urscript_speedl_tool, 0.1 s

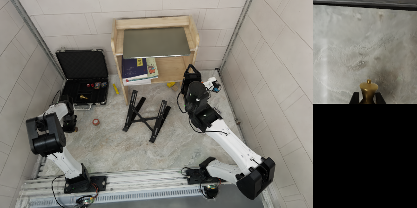R 144 543 543, 6 -3 100, 2 -100 -3, 51. L -504 917 444, -32 95 -5, -10 2 100, 17. Camera 956, 0 83 56, 100 0 0

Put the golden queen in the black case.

speedl(in_tool([0.000, 0.000, 0.000, 0.00, 0.00, 0.00]), a=5) # right
rq_move(114) # right
speedl(in_tool([-0.024, 0.106, -0.058, -0.20, -0.01, 0.57]), a=5) # left
rq_move(255) # left
